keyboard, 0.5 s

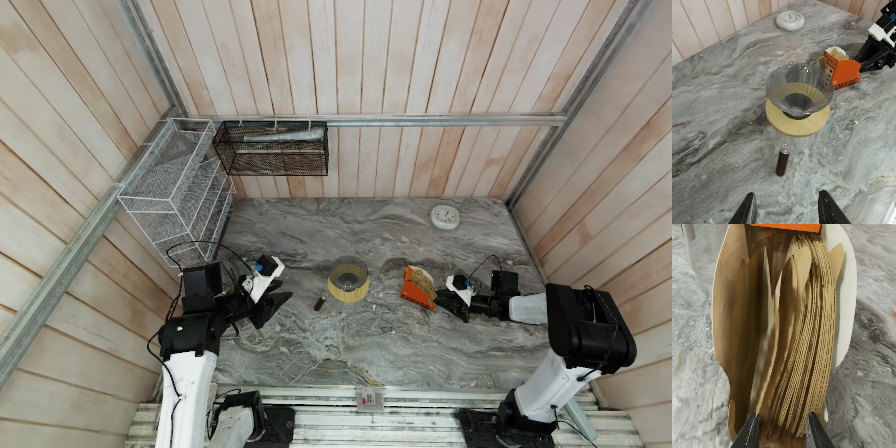R 286 850 387, -84 39 38, 41 1 91, 28. L -142 615 303, 65 52 55, 65 -1 -76, 37. Camera 892, -2 78 62, 100 3 0

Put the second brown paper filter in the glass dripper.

R> a2 r1 w1 l1 x15
